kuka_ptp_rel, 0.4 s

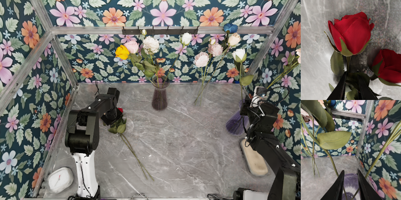R joints -13 73 40 26 0 -5, 412 -404 250, 96 -23 -14, -22 -97 10, 30. L joints -5 120 87 -49 -7 -52, 427 282 22, 15 11 -98, 71 -70 3, 23. Camera -119 61 886, 63 0 -77, 0 -100 0

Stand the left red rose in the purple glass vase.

R: GRIP(29.9)
L: PTP_REL {A1 -0.08, A2 -0.09, A3 -0.26, A4 0.18, A5 -0.32, A6 0.08}
L: GRIP(23.7)
